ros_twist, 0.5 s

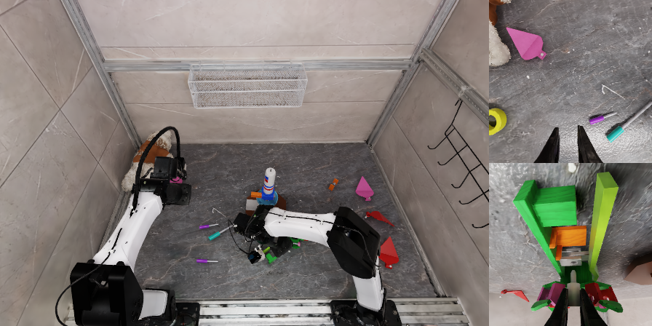R 218 -75 59, 24 -44 -87, 87 49 -1, 12. L 338 281 176, 49 -4 -87, -11 -99 -2, 18. Camera -122 67 897, 64 -1 -77, -1 -100 0

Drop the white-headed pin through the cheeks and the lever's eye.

right_twist: {linear: {x: 0.000, y: 0.000, z: -0.015}, angular: {x: -0.01, y: 0.00, z: 0.01}}
right_gripper: {position: 0.000}
left_twist: {linear: {x: 0.000, y: 0.000, z: 0.000}, angular: {x: 0.00, y: 0.00, z: 0.00}}
left_gripper: {position: 0.018}
